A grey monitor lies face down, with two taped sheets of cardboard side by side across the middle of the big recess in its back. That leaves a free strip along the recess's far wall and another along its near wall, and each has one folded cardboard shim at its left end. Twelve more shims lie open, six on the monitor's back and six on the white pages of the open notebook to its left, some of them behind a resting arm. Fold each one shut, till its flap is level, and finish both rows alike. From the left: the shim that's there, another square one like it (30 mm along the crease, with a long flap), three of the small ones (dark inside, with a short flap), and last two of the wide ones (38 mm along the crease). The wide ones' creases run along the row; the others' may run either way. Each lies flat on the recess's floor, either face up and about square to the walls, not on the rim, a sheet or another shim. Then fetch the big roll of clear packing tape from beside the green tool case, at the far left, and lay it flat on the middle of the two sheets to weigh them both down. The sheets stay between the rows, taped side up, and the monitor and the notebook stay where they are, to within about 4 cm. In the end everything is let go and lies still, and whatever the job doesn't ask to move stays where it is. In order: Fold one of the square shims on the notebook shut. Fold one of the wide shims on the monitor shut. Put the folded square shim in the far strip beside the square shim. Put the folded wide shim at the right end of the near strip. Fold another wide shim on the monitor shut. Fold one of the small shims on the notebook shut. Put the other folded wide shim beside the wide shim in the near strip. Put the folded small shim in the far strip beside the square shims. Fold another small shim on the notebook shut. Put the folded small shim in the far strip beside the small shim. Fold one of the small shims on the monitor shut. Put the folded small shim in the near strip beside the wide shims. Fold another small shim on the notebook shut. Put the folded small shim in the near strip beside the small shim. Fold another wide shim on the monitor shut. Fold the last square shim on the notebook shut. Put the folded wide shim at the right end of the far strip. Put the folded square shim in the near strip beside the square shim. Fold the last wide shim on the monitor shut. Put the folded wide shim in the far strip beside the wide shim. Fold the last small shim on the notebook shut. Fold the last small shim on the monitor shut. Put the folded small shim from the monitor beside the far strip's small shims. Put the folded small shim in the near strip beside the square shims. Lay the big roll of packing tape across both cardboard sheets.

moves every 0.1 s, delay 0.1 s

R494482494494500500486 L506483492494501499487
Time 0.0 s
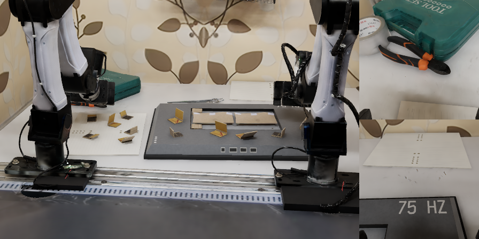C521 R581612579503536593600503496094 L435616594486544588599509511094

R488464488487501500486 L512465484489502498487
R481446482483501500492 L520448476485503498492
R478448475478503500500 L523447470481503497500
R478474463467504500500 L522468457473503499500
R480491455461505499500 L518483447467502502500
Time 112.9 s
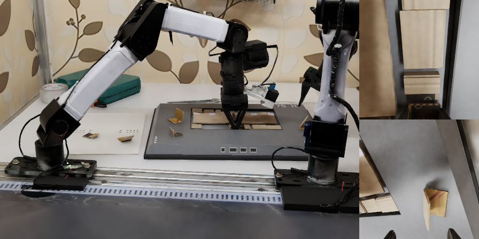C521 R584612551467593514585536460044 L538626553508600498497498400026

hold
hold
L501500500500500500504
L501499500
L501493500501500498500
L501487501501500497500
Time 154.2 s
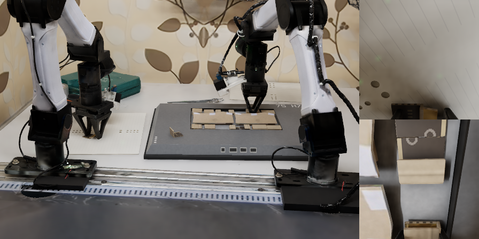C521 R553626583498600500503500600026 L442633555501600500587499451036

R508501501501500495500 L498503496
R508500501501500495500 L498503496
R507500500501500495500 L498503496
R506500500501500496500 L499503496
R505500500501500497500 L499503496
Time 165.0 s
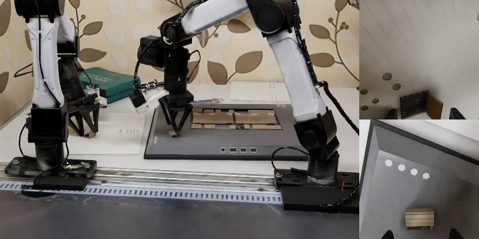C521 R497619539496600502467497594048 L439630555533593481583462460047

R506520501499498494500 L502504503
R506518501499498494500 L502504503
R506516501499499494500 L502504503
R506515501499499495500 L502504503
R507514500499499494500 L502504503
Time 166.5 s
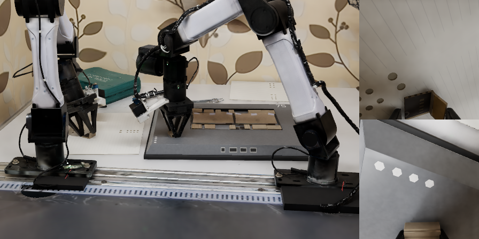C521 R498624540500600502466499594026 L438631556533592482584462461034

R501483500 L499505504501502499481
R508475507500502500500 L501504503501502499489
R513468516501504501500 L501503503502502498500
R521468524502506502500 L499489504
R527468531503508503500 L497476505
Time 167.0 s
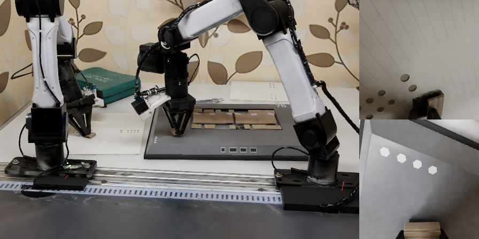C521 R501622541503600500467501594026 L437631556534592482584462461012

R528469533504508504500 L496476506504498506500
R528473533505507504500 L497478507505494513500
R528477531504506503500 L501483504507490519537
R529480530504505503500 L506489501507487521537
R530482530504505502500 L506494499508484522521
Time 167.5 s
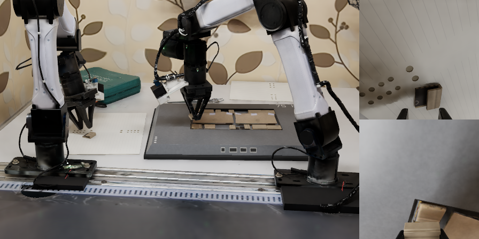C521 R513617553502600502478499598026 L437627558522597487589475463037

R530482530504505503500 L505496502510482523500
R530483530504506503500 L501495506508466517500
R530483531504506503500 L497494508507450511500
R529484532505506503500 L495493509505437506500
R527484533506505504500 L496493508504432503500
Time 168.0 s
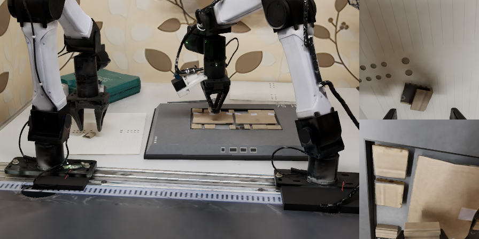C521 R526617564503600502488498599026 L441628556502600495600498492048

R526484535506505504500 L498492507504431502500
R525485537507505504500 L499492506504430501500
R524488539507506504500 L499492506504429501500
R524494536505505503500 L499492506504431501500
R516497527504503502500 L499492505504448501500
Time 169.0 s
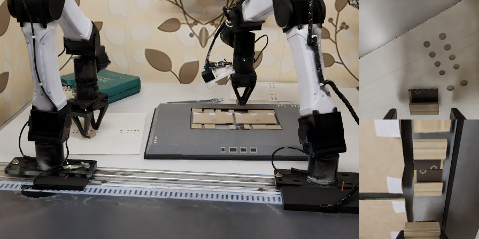C521 R546618582502600506502494600026 L440630558501600499546500589048

R498502510 L499503503
R496504507500500502500 L499503502
R497504505 L499503502
R497503504499501502500 L499502502
R497501505 L499503501
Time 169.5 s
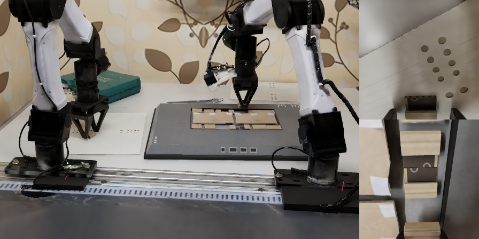C521 R547621583502600505502495600026 L440632558501600500545500589048

R497499504 L500504501
R497496505 L500503501
R497494505502501503500
R497494505502501503500
R497494505502501503500
R497494505501501503500
R497494505
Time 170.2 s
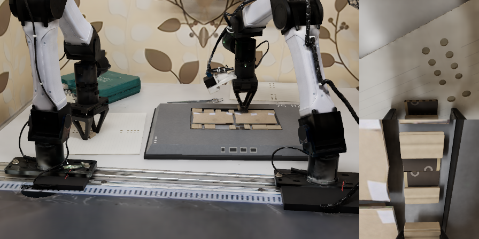C521 R547622583502600504502496600026 L440633558501600500545500589048

R498496503
hold
R501501497
R501501497
R501501498
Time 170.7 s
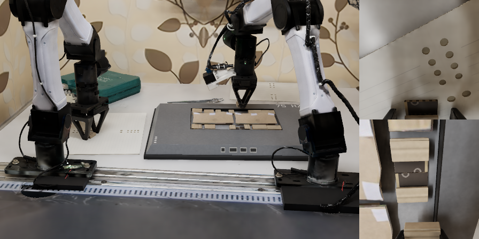C521 R546620585500600506503494600026 L440633558501600500545500589048

R501501498
R501501498
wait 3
R502505498499500498500
R503509497498500498500
R503509497497500498500
R503512496497500498500
R503514496496500498500
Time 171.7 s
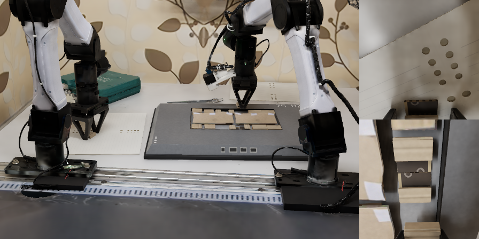C521 R546621584500600504503496600026 L440633558501600500545500590048

R502512497497500498500
R502513497497500498500
R501513498497500498500
R501511498
R501508499
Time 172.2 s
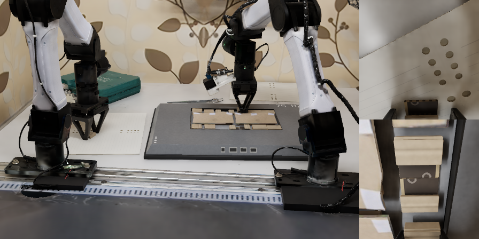C521 R546625583501600501503499600026 L440633558501600500545500590048

R501505499
R501504500
R501504500
R501504500
R501503500
R501503500
R501502500
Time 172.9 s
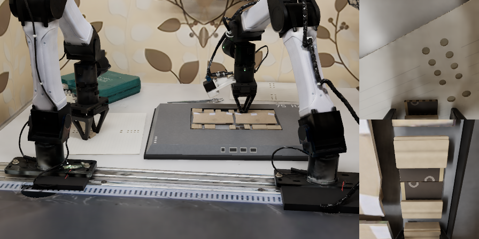C521 R547626583502600500503500600026 L440633558501600500545500590048

hold
hold
hold
R501500500500500499504 L499500500500500501476
L499498500500500501476
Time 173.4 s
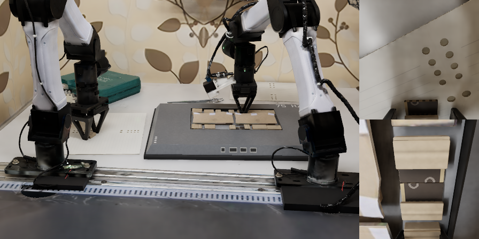C521 R547626583502600500503500600026 L440633558501600500545499590043

R500493501502500500500 L499498500500500500486
R499487503504500501500 L499498499
R498473505508500502500 L499493499
R497459508512500504500 L500487499
R506455498511507504500 L509477499500509500500
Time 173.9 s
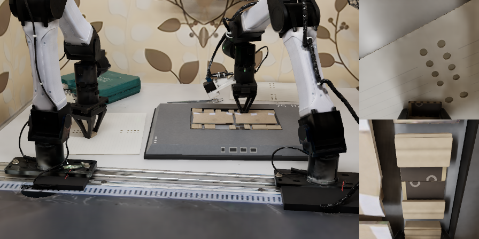C521 R547625583502600500503500600029 L440633558501600501544499590026

R514454488509515504500 L518467499500517500500
R523465477505520503500 L530464502501524499500
R528475472502524503500 L536467502502528499500
R530481469501525503500 L538474499501529499500
R528483469501525503500 L539478497500529499500
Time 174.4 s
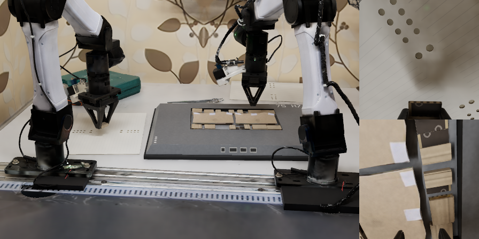C521 R554616575501600505522495597029 L450625558502600501563498578026

R526482471502525503500 L540481498500528500500
R525482472503525503500 L541484499500528500500
R525484471503525503500 L542486499500529500500
R526485470503525503500 L541486500500529500500
R526486470502525503500 L541486501501529499500
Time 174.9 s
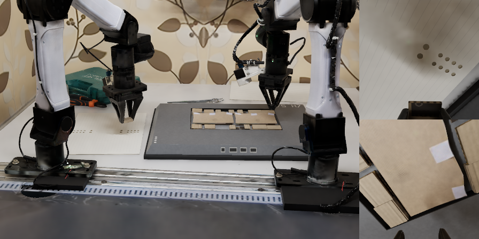C521 R565614561502600503551497586029 L467621557502600501587497550026

R526487469502525503500 L542486501501529499500
R526489468502525503500 L542487501501529499500
R525490467501524503500 L543488501501530500500
R525490467501524502500 L543489501501530500500
R524491468501524502500 L542489500501530500500
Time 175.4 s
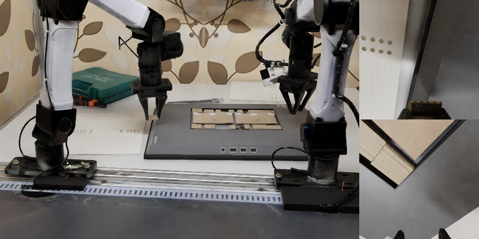C521 R577612548503600502576497565029 L485619556504600502599496516026

R524492467501523502500 L542489500501530500500
R525493466501523502500 L542489500501530500500
R525494466501523502500 L542489501502531500500
R524495466501523502500 L542490500502531500500
R523495467501522502500 L541490500502531500500
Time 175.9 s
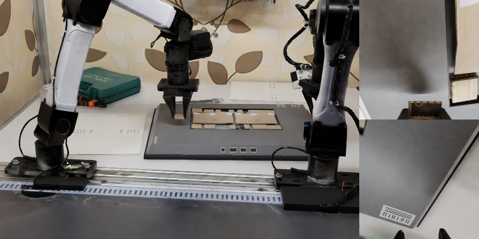C521 R589611534503600500593497537029 L503619556505600502598496480026

R523496467501521502500 L542491500502531501500
R523498467501521501500 L541491500502531501500
R520500470501519501500 L539492500502530501500
R512500479501512501500 L526492499501523501500
R505498490502504501500 L520492499501520502500
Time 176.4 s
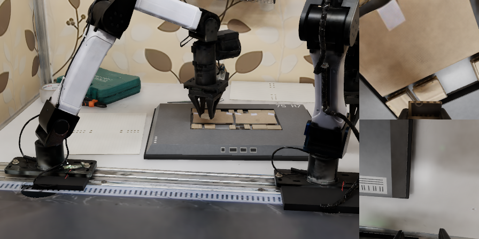C521 R600612520502600497600498504029 L520618555506600503585496448026

R500496498 L517493499501518502500
R498496500502497500500 L519493500501517501500
R497496500502497500500 L518494499501516501500
R497496500503498500500 L512493498500513501500
R497496500503498500500 L507493499501531501500
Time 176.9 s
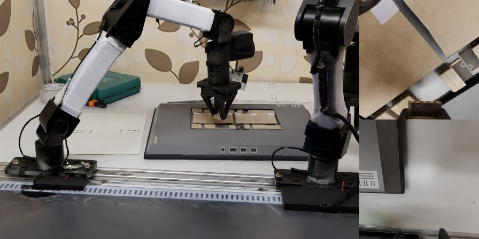C521 R601613519502600497600498501029 L528619555506600502574498433026

R497496501502498500500 L502492499503550502500
R497498501 L502492499504567502500
R498499501 L502492500504576502500
L502495499502558502500
L502498499501537502500
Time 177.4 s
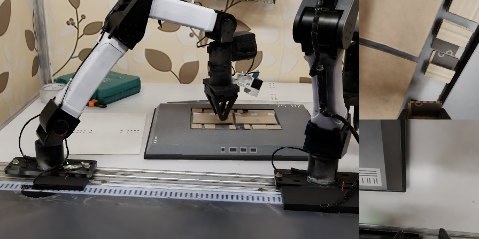C521 R600612518502600498600498502029 L528619555504600502524501403026

L503501498500520501500
L503503498499511501500
L504503498498507500500
L504502498498505500500
L505499499499504499500
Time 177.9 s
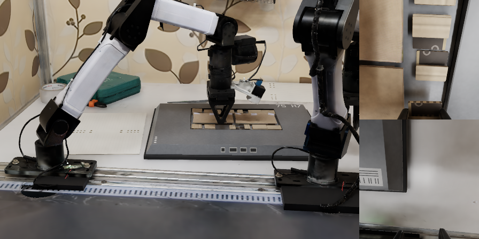C521 R600612518502600498600498503029 L527622554502600501502501400026

L505496499499503499500
L505493499500503498500
L505493499500503498500
L505493499500503498500
L505493499499503498500
L505493499500502498500
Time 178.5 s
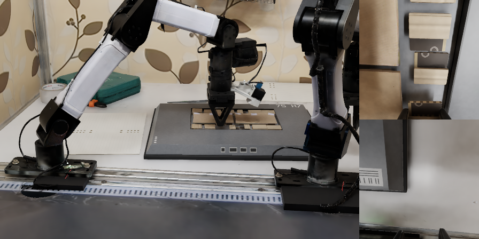C521 R600612519502600498600498503029 L527623554501600501501501400026

L504495499
L501498498
hold
hold
hold
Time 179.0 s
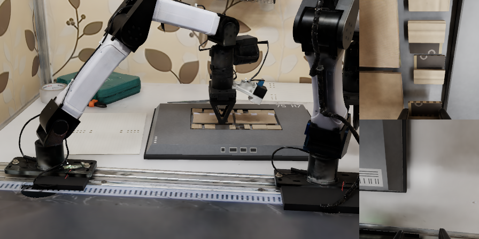C521 R600612519502600499600498503029 L528621554502600502499502400026

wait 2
L501504500499501500500
L502508499498502500500
L501508499498502500500
L501510499498502501500
L501511499
L501511500498501501500
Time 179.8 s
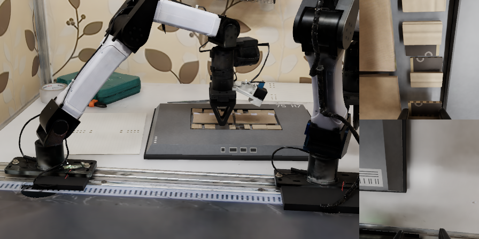C521 R600612519502600499600498503029 L528623554501600500497500400026

L501511500
L501512500
L501510500
L502508500
L500508500
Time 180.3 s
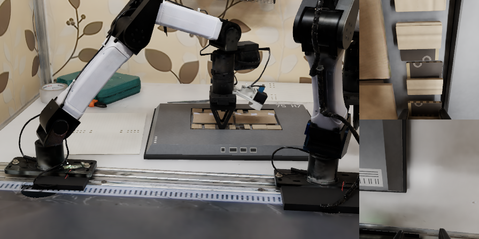C521 R600612519502600499600498503029 L528625553500600499496499400026

L500508500
L499508500
L499508500
L499507499
L499506499
L499503499
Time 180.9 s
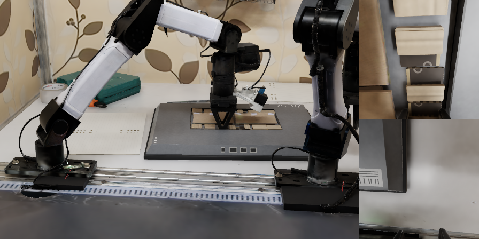C521 R600612519502600499600498503029 L529626553500600499496499400026

hold
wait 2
L499500500499500501504
hold
L501493500500500499500
L502486500501500497500
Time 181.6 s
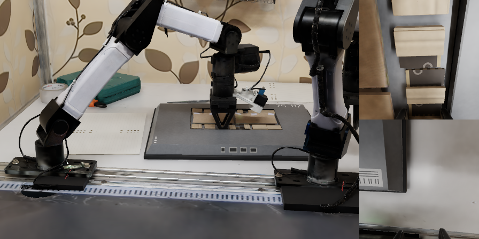C521 R600612519502600499600498503029 L529627553500600498496498400029

L504471502503500494500
L506455503505500490500
L493454509505492492500
L480455515504484494500
L467465518503477497508
L458476523502472500508
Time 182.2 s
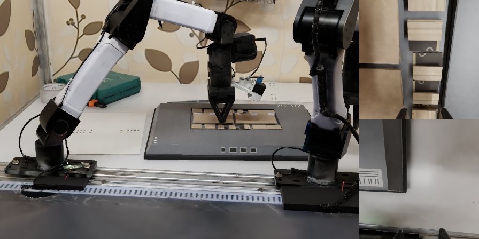C521 R600612519502600499600498503029 L527619555505600501502501400030

L455482523502470502500
L458481524504470502500
L460480523505471501500
L459479523506471501500
L457479524507470502500
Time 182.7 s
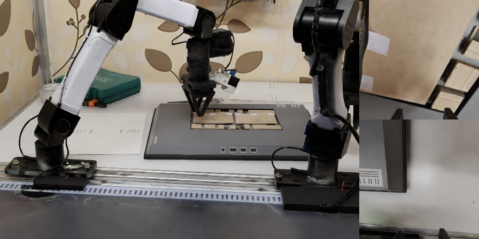C521 R600612519502600499600498503029 L511618563500600499535499406036

L458480525507470502500
L457481525508470502500
L456482524508470502500
L456482524508470502500
L457482525509471502500
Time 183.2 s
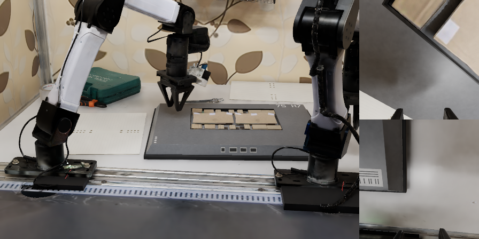C521 R600612519502600499600498503029 L496617571495600500565504424036

L457482525510471503500
L456483524510471503500
L456483524510471503500
L455483524511471503500
L455483524511471504500
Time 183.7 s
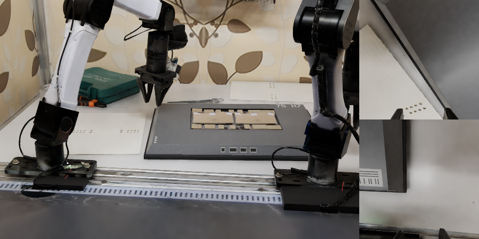C521 R600612519502600499600498503029 L480617579490599502587509451036

L455483524512471504500
L455483524512471504500
L454483524512471504500
L454483524512471504500
L454483523513472505500
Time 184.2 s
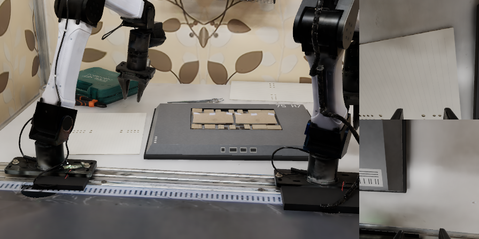C521 R600612519502600499600498503029 L465617588485599504598515484036

L454483523513472505500
L454483523513472505500
L453484524514471505500
L453484525514471505500
L453485526514472506500
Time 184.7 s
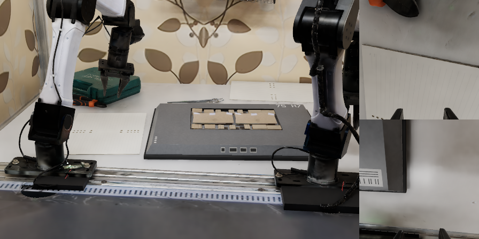C521 R600612519502600499600498503029 L449617596480598506597518519036

L454486527514472506500
L453487528513474506500
L452490527512476506500
L453491525511479506500
L452491525511480506500
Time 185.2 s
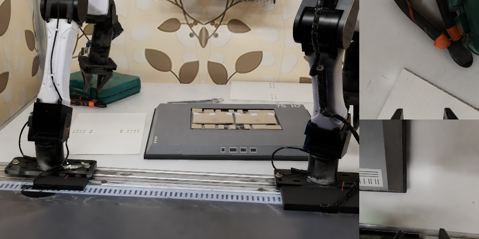C521 R600612519502600499600498503029 L433616604476597510585517549036

L452490526511481505500
L453490526511481505500
L452490526511481506500
L452490525510481506500
L453491524510481506500
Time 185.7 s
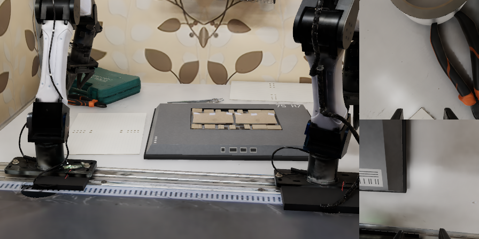C521 R600612519502600499600498503029 L418616613472595512572513568036

L452491523510481506500
L454491521509482506500
L458491519509484506500
L464490516508486506500
L474490510506489505500
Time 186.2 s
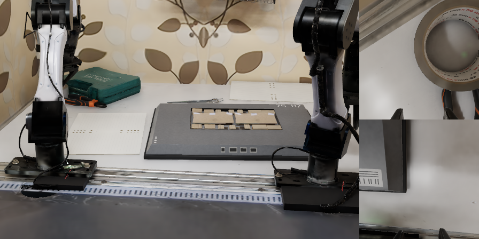C521 R600612519502600499600498503029 L403617621469594514557507582036

L477490509506490505500
L479491508506490505500
L478491508506489505500
L477491508506489506500
L478491508506490506500
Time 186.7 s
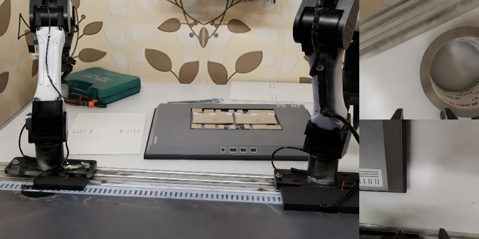C521 R600612519502600499600498503029 L399618624468594514549504587036

L479490507505491506500
L479490508505491506500
L479490507505491506500
L482490504504492505500
L485490502503494505500
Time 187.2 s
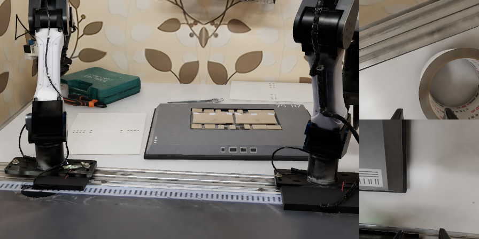C521 R600612519502600499600498503029 L395619626466593515543501590036

L487489502503495505500
L488489502503496505500
L488490502503496505500
L488490502502496505500
L489490502502497505500
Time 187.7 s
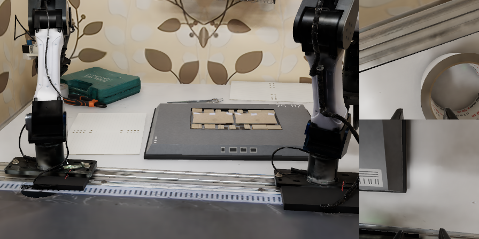C521 R600612519502600499600498503029 L394618627465592515541501591036

L492492501502498504500
L496497498
L499499498
hold
hold
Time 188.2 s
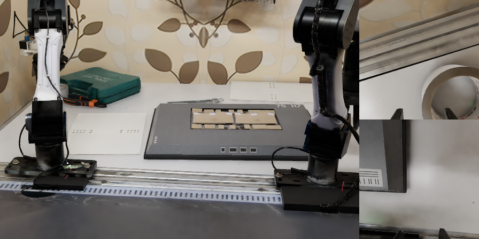C521 R600612519502600499600498503029 L391616627461590516539500592036

hold
hold
L501498500
L501497501
L501497501
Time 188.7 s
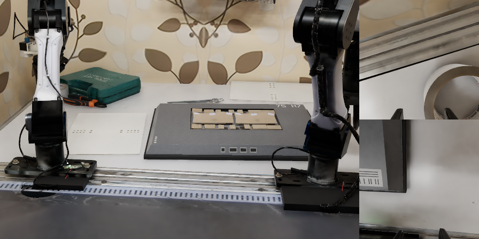C521 R600612519502600499600498503029 L391617627461591515539501592036

L501496501
L501496501
L501496501
L501496501
L501496501
L501496501
L501496501
L501497501
L501498501
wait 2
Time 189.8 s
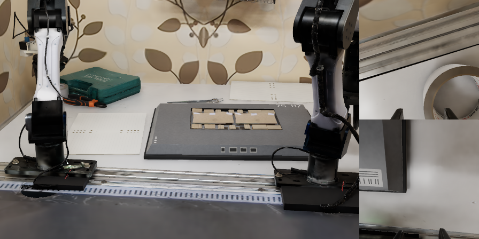C521 R600612519502600499600498503029 L391616627461591516539501592036

hold
L499506504
L498513507
L498513507
L499519506
L499525504
L499529502
L500532500497500499500
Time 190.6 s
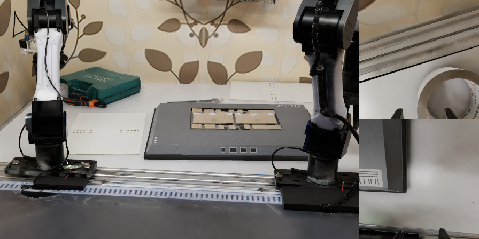C521 R600612519502600499600498503029 L391616629460590519539497592036

L500533498496500499500
L500533498496499499494
L500534498495499499494
L500535497495500499500
L500536496495500499500
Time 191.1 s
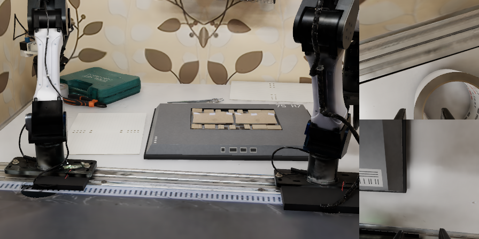C521 R600612519502600499600498503029 L391618630460589520539496592031

L500533495495500499500
L500530496495500499500
L500527497495500499500
L500526496495500499500
L500527496495499499500
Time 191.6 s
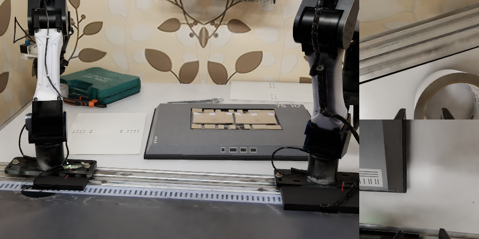C521 R600612519502600499600498503029 L391620630460589520539497592031

L500524496495499499500
L500516496496500499500
L500507497
hold
L500497500
